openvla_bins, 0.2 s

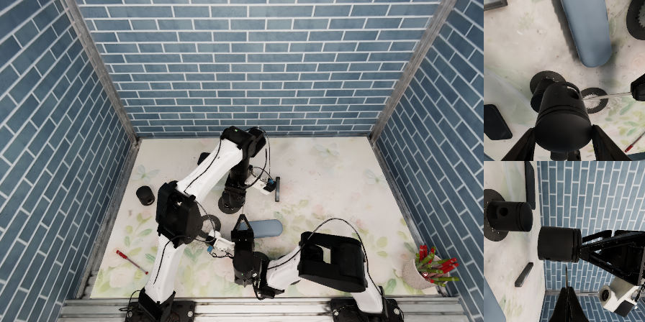R 2 187 819, -3 -76 65, -7 -64 -76, 2. L -11 100 853, -3 63 77, -26 74 -62, 56. Camera 889, 0 -64 -77

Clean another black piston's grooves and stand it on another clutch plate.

128 128 128 128 127 128 0 128 128 128 128 128 127 44
